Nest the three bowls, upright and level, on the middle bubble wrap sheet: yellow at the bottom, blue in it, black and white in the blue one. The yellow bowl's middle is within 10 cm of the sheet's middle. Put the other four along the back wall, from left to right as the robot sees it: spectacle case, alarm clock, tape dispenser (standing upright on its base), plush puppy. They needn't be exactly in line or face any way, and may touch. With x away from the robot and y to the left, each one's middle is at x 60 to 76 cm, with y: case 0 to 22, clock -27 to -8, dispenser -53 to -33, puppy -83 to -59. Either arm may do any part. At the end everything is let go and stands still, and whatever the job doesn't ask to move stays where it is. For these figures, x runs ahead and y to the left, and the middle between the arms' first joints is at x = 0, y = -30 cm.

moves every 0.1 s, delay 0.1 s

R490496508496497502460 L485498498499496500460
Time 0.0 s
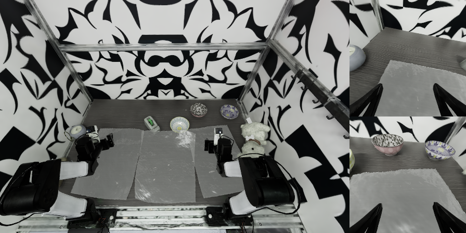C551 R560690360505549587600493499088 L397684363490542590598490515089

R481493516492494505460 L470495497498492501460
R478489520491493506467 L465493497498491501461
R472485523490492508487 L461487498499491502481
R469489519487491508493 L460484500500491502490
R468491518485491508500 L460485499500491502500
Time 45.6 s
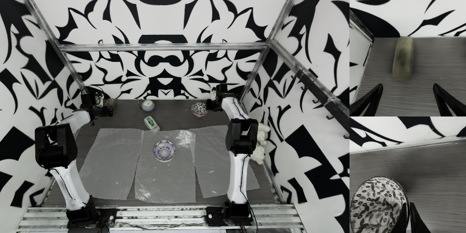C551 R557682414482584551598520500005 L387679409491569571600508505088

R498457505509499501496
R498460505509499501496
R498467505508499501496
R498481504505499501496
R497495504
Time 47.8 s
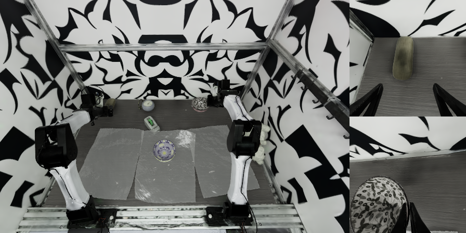C551 R556675414481581556598521502005 L387679409491569571600508505088

R469470468504492500496
R467454473509491500496
R469453474510492500496
R470461471508492500496
R471470469506492500496
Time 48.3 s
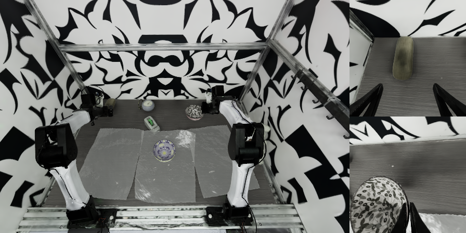C551 R545673400476582551597521511005 L387679409491569571600508505088

R472475468505492500496
R471475467505492500496
R471472467505492501496
R471471468505492501496
R471472468505493501496
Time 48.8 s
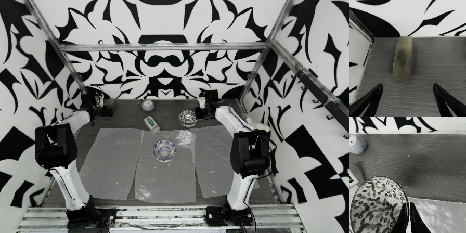C551 R533670387471582549596521521005 L387679409491569571600508505088

R471474466505493501496
R473477466504493501496
R473479465504493501496
R474481466504494501496
R475483466503495500496
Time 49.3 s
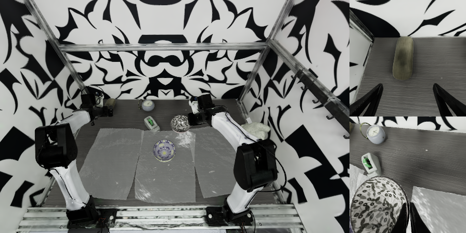C551 R521665374465581547592521532005 L387679409491569571600508505088

R474485466503495500496
R475486467503496500496
R478489467503497500496
R478493468503497500496
R478496469503497500496
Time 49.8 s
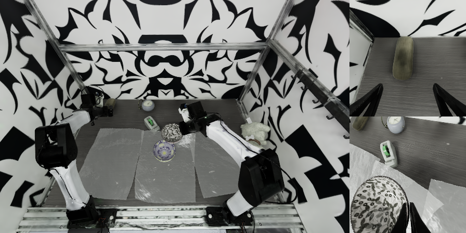C551 R508665360460581542588521543005 L387679409491569571600508505088

R479498471504497501496
R483507477504498501496
R488511484504500501496
R491512491505502501496
R493509495505502501496
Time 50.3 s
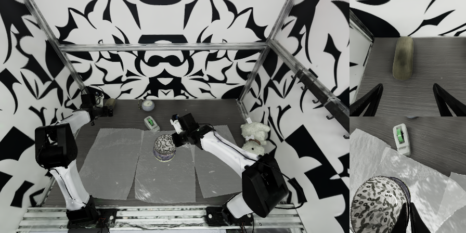C551 R500672348457582537584522550005 L387679409491569571600508505088

R495505501506503502496
R498503505506503502496
R500502507505503502496
R500502506504503501496
R500503505504503500496
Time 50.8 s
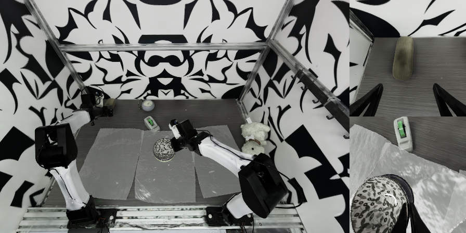C551 R498677346456581539584521550005 L387679409491569571600508505088

R501506504503503500496
R502508503502503499496
R502508503
R501504503
R501502503
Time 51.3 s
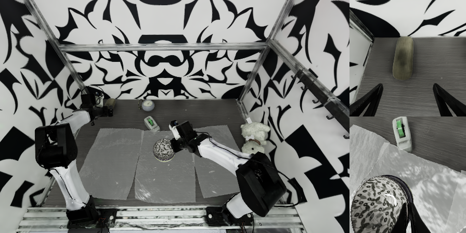C551 R498679347456580541584521550005 L387679409491569571600508505088

R502501502
R502500502
R502500501
R502500501
R502500501
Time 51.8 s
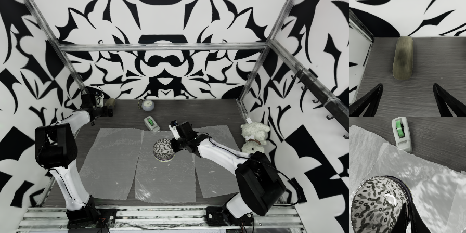C551 R498680347456580541584521550005 L387679409491569571600508505088

hold
hold
hold
hold
R501499500500500500526
R500499499500500500526
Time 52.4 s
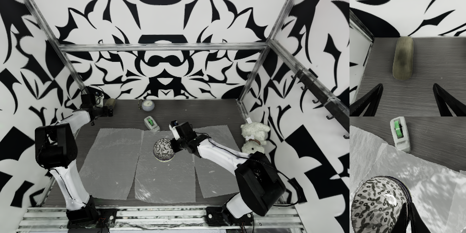C551 R498680347457580542585520549008 L387679409491569571600508505088

R501500499500499500519
R502501498
R502501497
R502502498
R504485498
R507468498
R496463509502498499500
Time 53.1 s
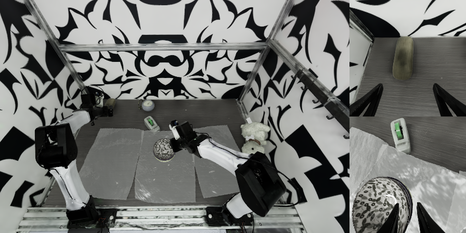C551 R498679347457580543585520548030 L387679409491569571600508505088

R483464522505496499500
R479478526505496498500
R477499529503496495500
R476512529503496494500
R473514530504496494500
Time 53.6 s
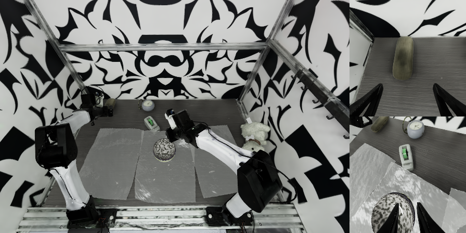C551 R491666356454575547583518552030 L387679409491569571600508505088

R472512533506495495540
R470508537509495496540
R469507539510496497540
R469510538510496497521
R471511535509496497511
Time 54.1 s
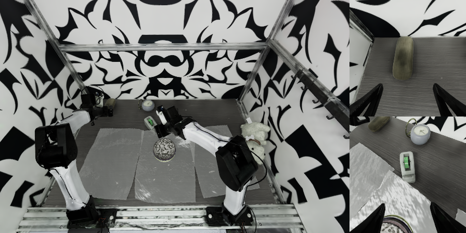C551 R481671368455575549581511558083 L387679409491569571600508505088

R474510532508496498500
R478509528507497498500
R485505520506498498500
R486505517505498498500
R487506515504498498500
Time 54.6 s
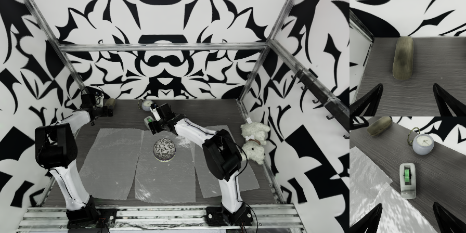C551 R474674377455572552579506561088 L387679409491569571600508505088

R487507516504498498500
R489509514503499498500
R490510512503499498500
R489508512503499499500
R489508512503499499500
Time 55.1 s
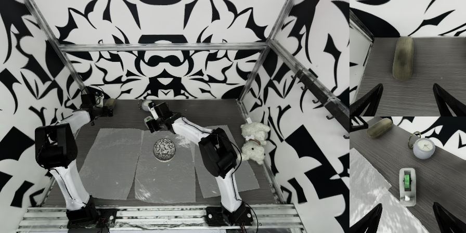C551 R471675381454571553578503562088 L387679409491569571600508505088

R489508513503499499500
R491507510503499499500
R493506508
R495506506
R495506506
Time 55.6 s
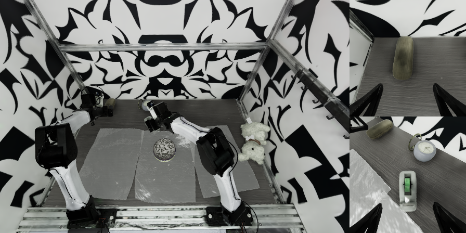C551 R469676382454570554578502563088 L387679409491569571600508505088

R495506506
R495506506
R496506504
R498504502
hold
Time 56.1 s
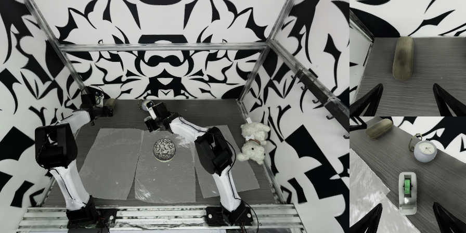C551 R468677384454570555577501563088 L387679409491569571600508505088

R499499501
hold
hold
hold
hold
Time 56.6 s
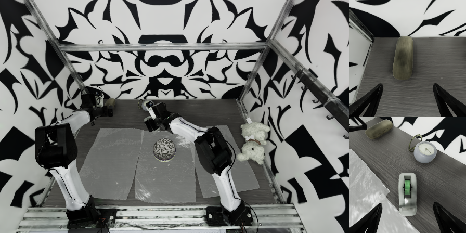C551 R468677384454570555577501563088 L387679409491569571600508505088

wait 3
R496514505499501499500
R493526509
R491534510
R495528506
R495519506
R494509508502502502500
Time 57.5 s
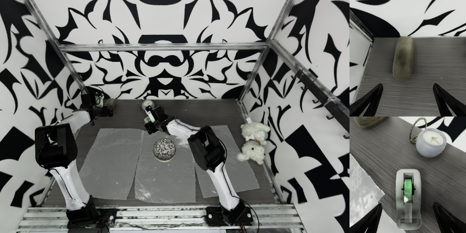C551 R466688386456573553577500563088 L387679409491569571600508505088

R493507510502502503500
R494509508
R495510506
R497508505
R497507505
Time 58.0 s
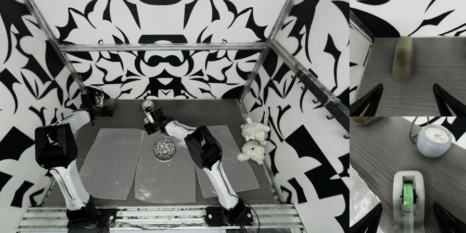C551 R464693389456571555578500563088 L387679409491569571600508505088

R497506504
R497506504
R498506503
R498503503
R499501502
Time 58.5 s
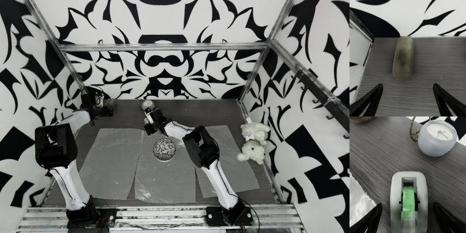C551 R463696390456571555578500563088 L387679409491569571600508505088

hold
hold
hold
hold
R500500500500500500460
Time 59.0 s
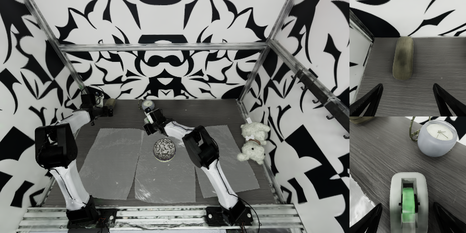C551 R462696390456571555578500563088 L387679409491569571600508505088

R501501500500500500460
R501501500500500500460
R500501499500500500460
R500501499500500500460
R500501500500500500460
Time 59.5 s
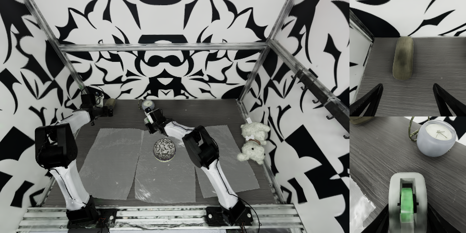C551 R463696390456571555578500562057 L387679409491569571600508505088

R500494501
R500488503
R500477506
R500467509
R501460511
R499454512503499502490
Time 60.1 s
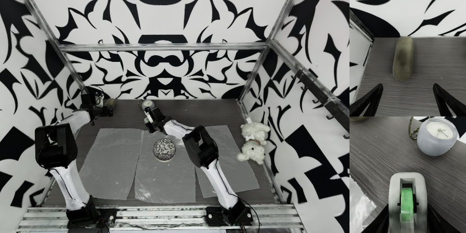C551 R463695390458574553578500562057 L387679409491569571600508505088

R497457511504499503490
R497462511505499504490
R498468510506499504490
R498471510506499505490
R497470511507499505490
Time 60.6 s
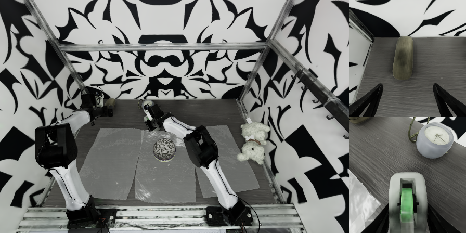C551 R463691390460576551578500562057 L387679409491569571600508505088

R497469512507499505490
R496470511507499505490
R495471510507499505490
R494473507506499505490
R494477504505499504490
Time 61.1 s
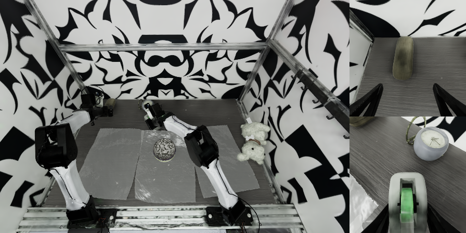C551 R463690392459575552578500562057 L387679409491569571600508505088

R495480503504500503490
R497482502503500503490
R498484501503500502490
R498488501
R499495500
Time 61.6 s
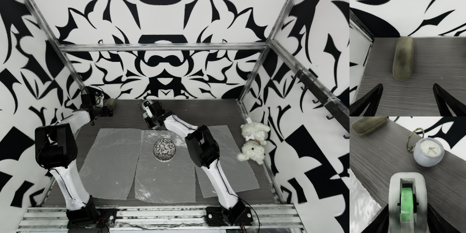C551 R462685393456572554578500563057 L387679409491569571600508505088

R500502499
R502507499
R502508499
R502507499
R501507499
R501507499
R502507499
R502507499
R502507499
R514506507498503499490
R525506516498505499490
R534506522498507499490
R542506527498509499490
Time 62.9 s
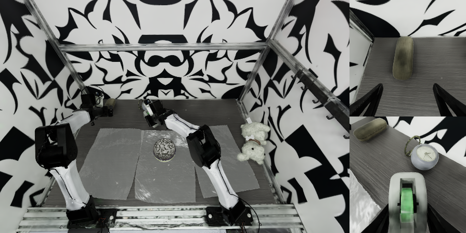C551 R464683396456570557579500561057 L387679409491569571600508505088

R543505528498509499490
R540505526498508499490
R536505524498508499490
R534504525499508500490
R534505525499508500490
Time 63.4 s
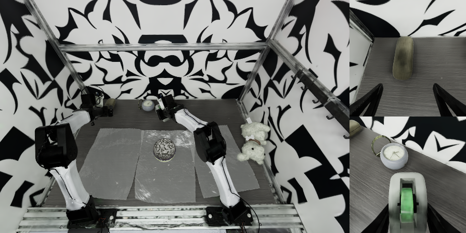C551 R481682407464570562586500551057 L387679409491569571600508505088

R536510526498508499490
R537514527497508499490
R537518526496508499490
R538521525495508499490
R538522523495508498490
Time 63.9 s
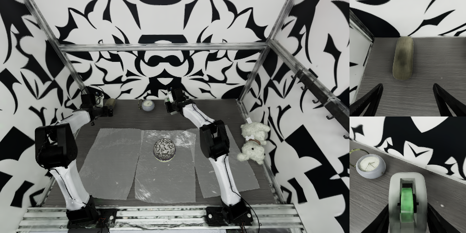C551 R496678418470568567591500541057 L387679409491569571600508505088

R537521523495508498490
R536526523495508499490
R532529521495508499490
R528533517495507499490
R523534512494506499490
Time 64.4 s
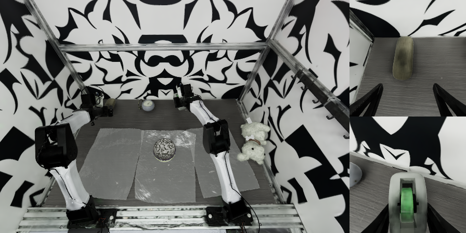C551 R510679429477568570595500532057 L387679409491569571600508505088

R515535506495504499490
R508533503496503500490
R504531502496502500490
R503532501497502500490
R503535501497502500490
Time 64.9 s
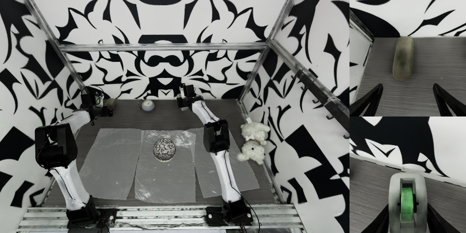C551 R514684431479569569596500529057 L387679409491569571600508505088

R503536501497502500490
R503535502497502500490
R504534502497502500490
R504532501497502500490
R504530500496502500490
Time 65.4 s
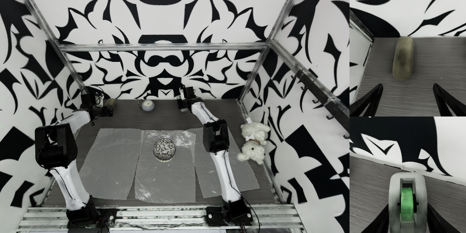C551 R514687431479569569596500529057 L387679409491569571600508505088

R504528500496502500490
R504526500497502500490
R504525500497502500490
R504524501497502500490
R504523500497502500490
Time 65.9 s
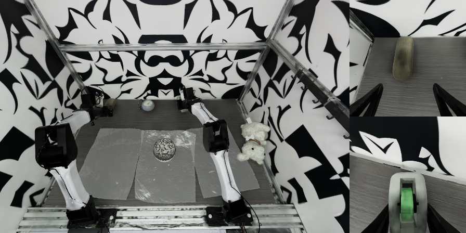C551 R514689432479569569596500529057 L387679409491569571600508505088

R504519499497501500490
R503508499
hold
R499494501
R498494500
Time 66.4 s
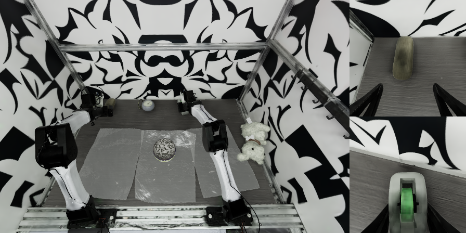C551 R516696431481572567596501527057 L387679409491569571600508505088

R498495500
R498495500
R499495500
R499495500
R499496500
R499496500
R499496500
R499496500500500500533
R499496500500500500533
R499497500500500500528
R501503495497500499500
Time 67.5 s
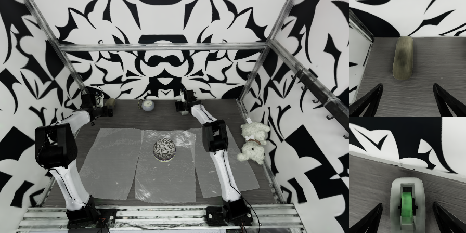C551 R515693433480568570596501527088 L387679409491569571600508505088

R502510492495500498500
R502514492494500498500
R502514492494500498500
R504497486495500498500
R506478481496500499500
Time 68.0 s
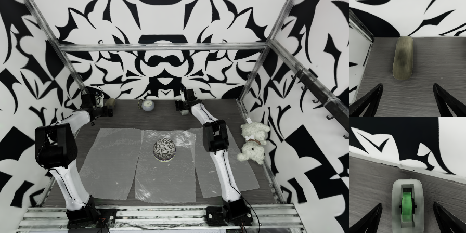C551 R515692432480569569596501527088 L387679409491569571600508505088

R513462471497504499500
R518450465499508499500
R523462463499512499500
R528481464498514498500
R530501466496515498500
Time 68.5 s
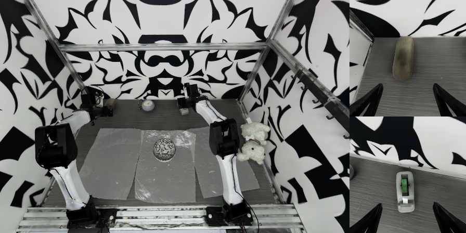C551 R520674421485570570598500521088 L387679409491569571600508505088

R531513467495518498482
R530514468496521498482
R531509468498522498490
R532504469500523498500
R533503469500522498500
